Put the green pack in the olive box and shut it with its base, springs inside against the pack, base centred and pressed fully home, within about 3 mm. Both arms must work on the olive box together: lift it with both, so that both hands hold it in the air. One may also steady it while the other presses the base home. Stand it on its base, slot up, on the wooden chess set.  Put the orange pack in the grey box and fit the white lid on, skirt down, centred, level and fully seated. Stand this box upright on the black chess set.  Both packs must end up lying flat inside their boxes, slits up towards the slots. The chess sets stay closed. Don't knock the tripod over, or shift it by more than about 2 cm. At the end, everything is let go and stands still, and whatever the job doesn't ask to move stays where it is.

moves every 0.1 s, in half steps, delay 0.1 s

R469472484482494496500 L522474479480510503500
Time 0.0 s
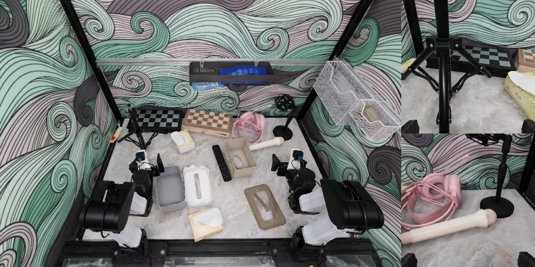C549 R601690380500519598600502500093 L440685374491511599599494510093

R439444467463486492500 L547446460462518505500
R415416452449480489500 L562418442448526508500
R416438443431482487500 L572438436430530512500
R416498432402484482500 L572494423402532518500
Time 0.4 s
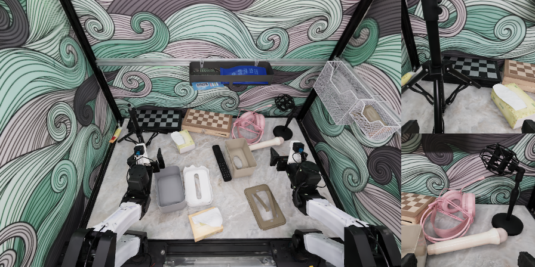C549 R591670378491518598600500509093 L445666370497511599600495504093

R413516419392484477500 L577506406390534520500
R412498404393482475500 L577484389393536522500
R418468398402484476500 L574458380401536519500
R431470397406486475500 L566458376403534520500
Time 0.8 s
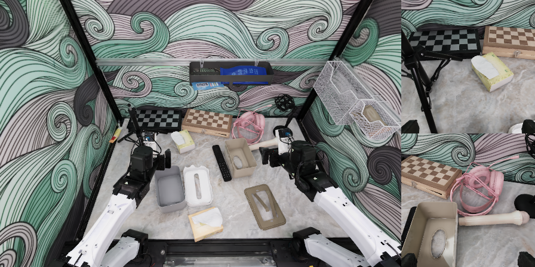C549 R574660371481553583597498524093 L457656365510546588599500488093

R443486395408488474500 L555478376403530520500
R458496400416492475500 L539498384409524520500
R466490406427492475500 L528496390419520518500
R482490421444496480500 L515494407439514514500
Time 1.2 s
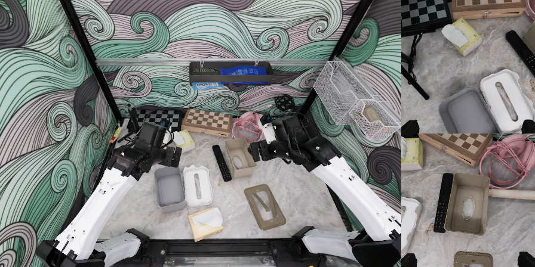C549 R559649362479581555594500535093 L469644356518577561596500471093

R493494432454498485500 L510492422452512509500
R506504447468500488500 L497500439468506505500
R509508461478502493500 L495502457480502503500
R507506472488500496500 L494502470488500502500
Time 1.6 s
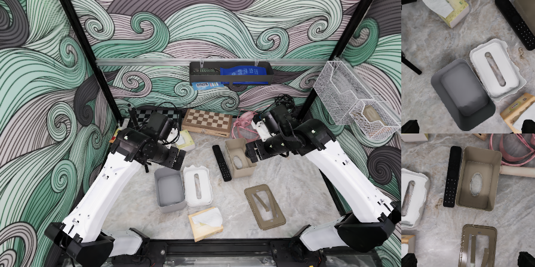C549 R557646355484591539593500537093 L472642349518589543594498465093

R502502482493500498500 L498496482494500500500
R500498487 L500494487
R498498490 L501492491
R497496492 L502492493
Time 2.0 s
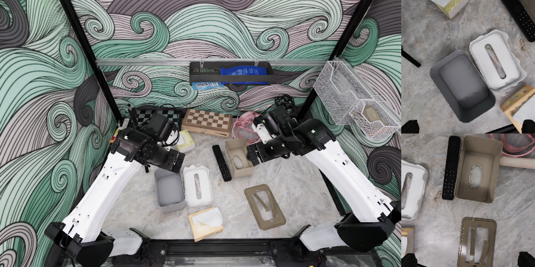C549 R558647353486592535593500537093 L471643347517590540594498465093

R499496496 L501494496
hold
hold
hold
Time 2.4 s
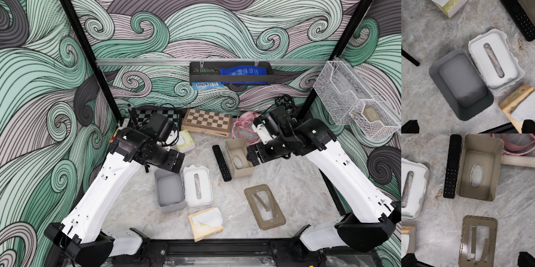C549 R557647352485593535593501537093 L471642346517590539594497465093

hold
L524536472499520503500
L547574443497540503500
L564608419494558506500
L571610419498562505500
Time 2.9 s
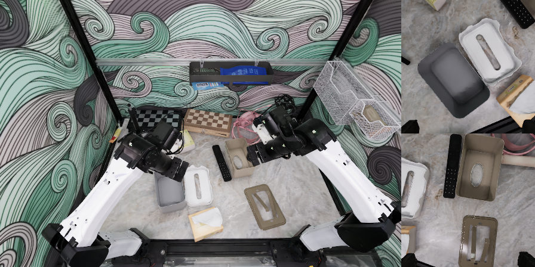C549 R557647352485593535593501537093 L476650339519592533589498454093

L577604430501564502500
L579606431502564499500
L581606430502564499500
L583606430501564497500
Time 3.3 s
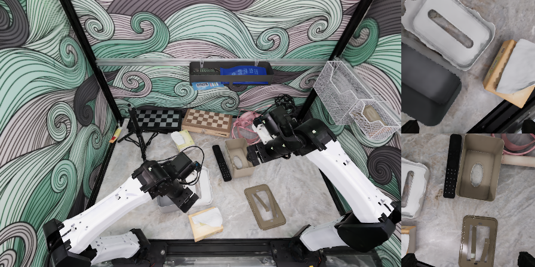C549 R557647352485593535593501537093 L486669325524595520568498426093

L578594438501558496500
L570584447501552496500
L559564462501540496500
L547550472501532496500
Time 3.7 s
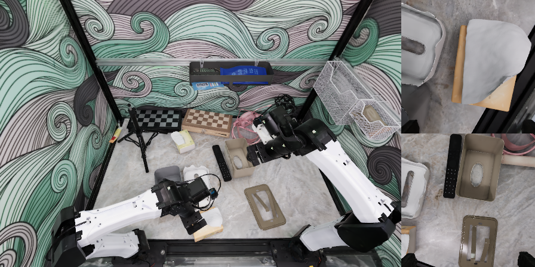C549 R557647352485593535593501537093 L497684313527596509542497409093

L529530487502518495500
L516518496502510495500
L506512500501506497500
L503512501
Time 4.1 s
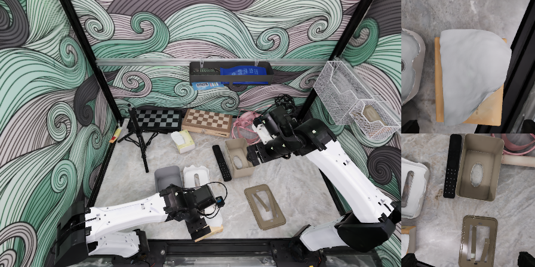C549 R557647352485593535593501537093 L501688311529595507534497406093

L500512500
L497512499
L497510499
L497508499
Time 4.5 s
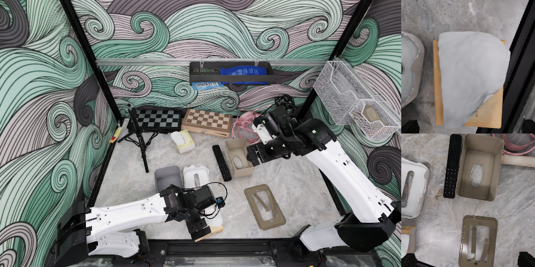C549 R557647352485593535593501537093 L501688311530595507533497406093

hold
hold
hold
L513516512486500497500
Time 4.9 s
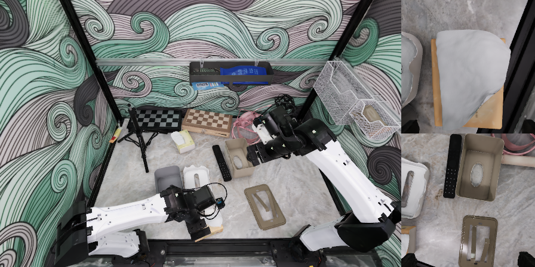C549 R557647352485593535593501537093 L501689310530595507532497405093

L525534523471500491500
L528544526468500488500
L531540514473504484500
L528518501484506485500
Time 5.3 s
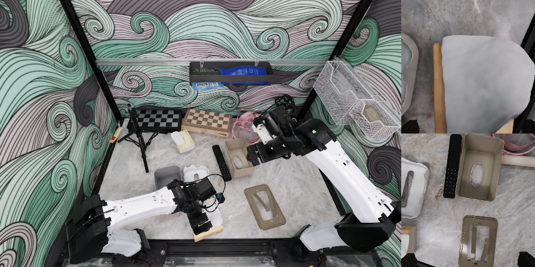C549 R557647352485593535593501537093 L503696315530595496535485407093

L522514496491506488500
L515516499495504491500
L506518500
L505516496
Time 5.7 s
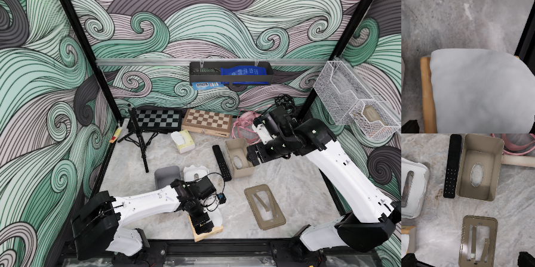C549 R557647352485593535593501537093 L505699315534593490531478408093

L508510493
L506506494
L505504492502500499500
L507502489
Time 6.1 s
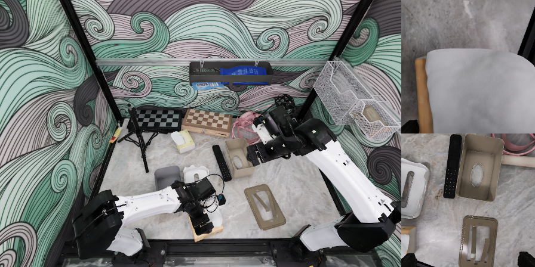C549 R557647352485593535593501537093 L505701314535593490531478407093

L505504492510498503500
L501506497515496505500
L498508501520494508500
L499504503522494507500
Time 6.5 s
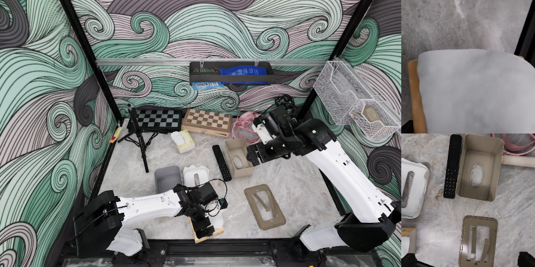C549 R557647352485593535593501537093 L507703312534594492528482406093

L498504505524492506500
L496504508524492506500
L495500508518492504500
L495496508511492502500
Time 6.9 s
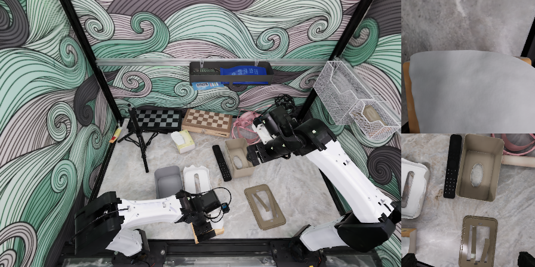C549 R557647352485593535593501537093 L507704311530595502528493404093

L495494508506492500500
L496492508504494501500
L496492506504494501500
L496492506504494501500
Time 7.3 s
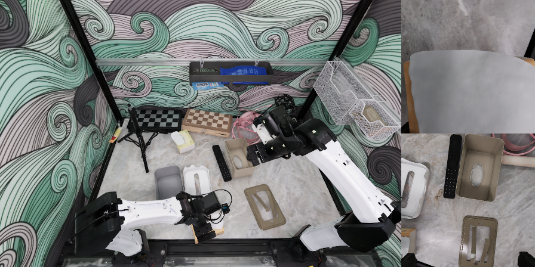C549 R557647352485593535593501537093 L507704311530595504529495405093

L498492505504496501500
L498494505
L499494503
L500496500
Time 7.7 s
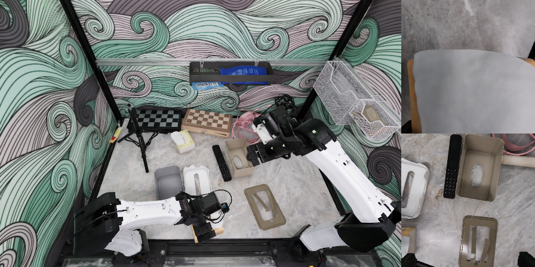C549 R557647352485593535593501537093 L507704312529595506531497405093

hold
hold
hold
L502498499499500498481
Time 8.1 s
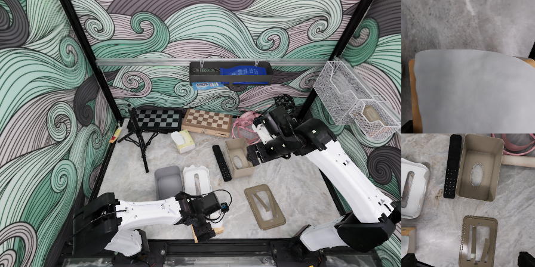C549 R557647352485593535593501537093 L506704312529595507531497405093

L502498499499500498481
L502498499499500498488
L502498499499500498491
L501456502499500498491
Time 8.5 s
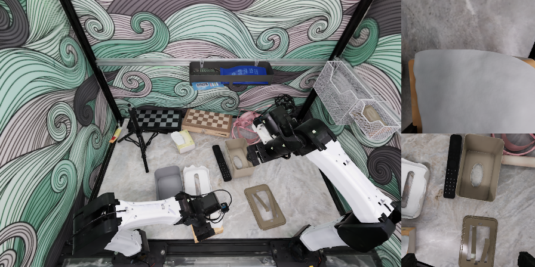C549 R557647352485593535593501537093 L506704312529596507531497405084

L500412506499498498491
L500378511499496498490
L496370512499494498490
L469404515498482505490
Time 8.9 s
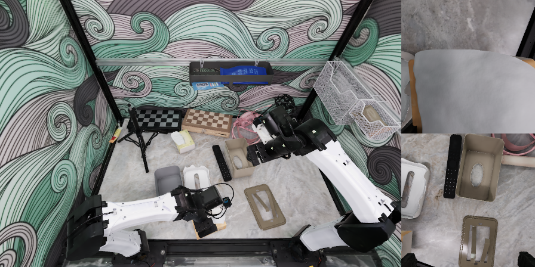C549 R557647352485593535593501537093 L508689313533594508532497405084

L449436518493472511490
L434468530493456511490
L430482542495444508490
L430490553498434505490
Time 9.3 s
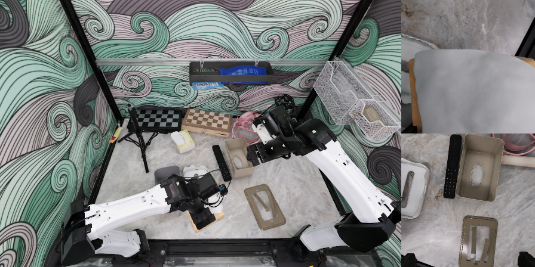C549 R557647352485593535593501537093 L503678317530595511545496411084

L432494559499428503490
L433498561499424503490
L431502561499422503490
L430504559499422503490
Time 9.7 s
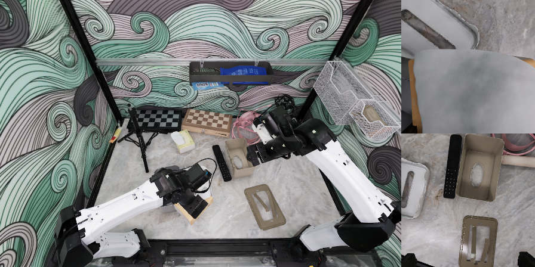C549 R557647352485593535593501537093 L492677325524595520574495433084

L430504559501424502490
L430502559501424504490
L430502559501424504490
L430502559501424504490
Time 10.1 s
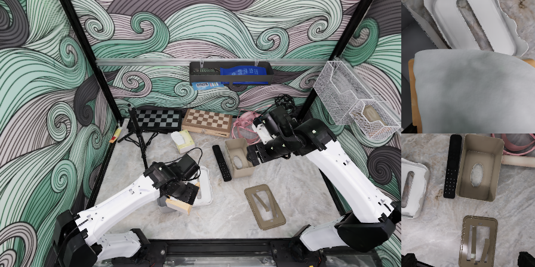C549 R557647352485593535593501537093 L482677333514595527594495466084

L431502561501424504490
L438500558501430502490
L445498554501436504490
L458498543501450504490
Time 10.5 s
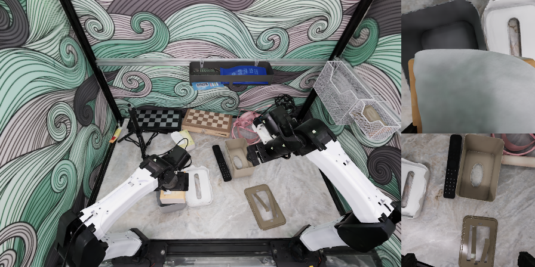C549 R557647352485593535593501537093 L472677341504595530600495503084

L467498533501462504490
L475500520501476504490
L483500512499486504490
L489502510499492504490
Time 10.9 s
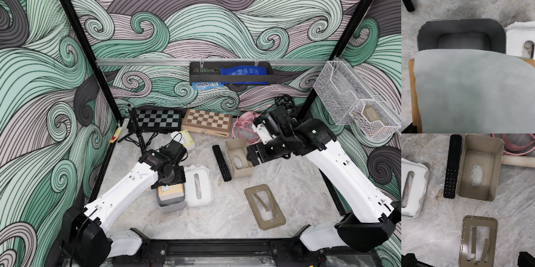C549 R557647352485593535593501537093 L468677344499595530598495520084

L491500510500494506490
L491502510500496506490
L491502510500496506490
L492502507
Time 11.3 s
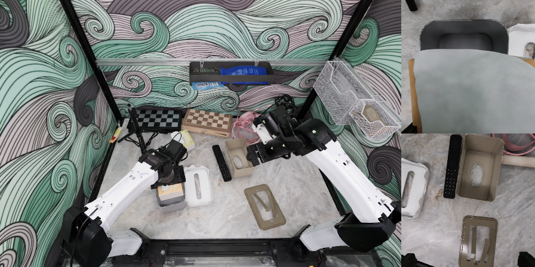C549 R557647352485593535593501537093 L468677345498595530598496522084

L494500506
L497498503
hold
hold
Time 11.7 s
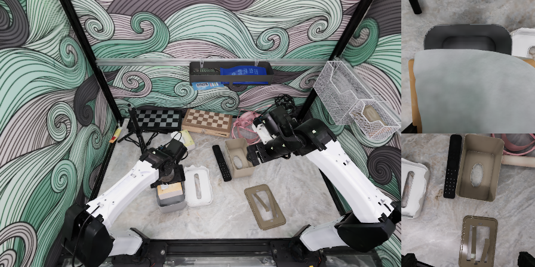C549 R557647352485593535593501537093 L467677346496595530597497523084

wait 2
L497520510
L496538518499498498490
L495562517
L501574508
